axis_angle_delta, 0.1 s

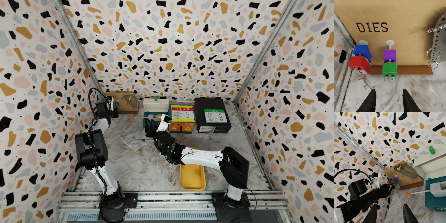R 333 139 286, 89 46 2, 34 -61 -72, 36. L 535 415 141, 84 0 -55, 0 -100 0, 36. Camera -100 59 905, 63 -2 -78, -1 -100 2

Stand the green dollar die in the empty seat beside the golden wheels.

right position: 0.0 0.0 0.0
left position: 0.8 -0.1 0.0; rotation: 0.11 0.89 -0.44 0.2; gripper: 3.8
